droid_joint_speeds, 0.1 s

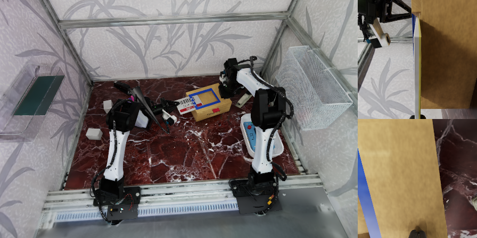R joints 5 121 103 -58 0 -2, 465 -251 96, 25 4 -97, 14 -99 0, 0. L joints -17 139 66 73 55 90, 453 13 77, 30 -95 0, 1 0 -100, 3. Camera -199 32 872, 57 -2 -82, -6 -100 -2

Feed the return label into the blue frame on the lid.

[0.01, -0.01, -0.01, 0.01, 0.00, 0.01, 1.00, -0.18, 0.13, 0.34, -0.19, -0.13, 0.01, 1.00]
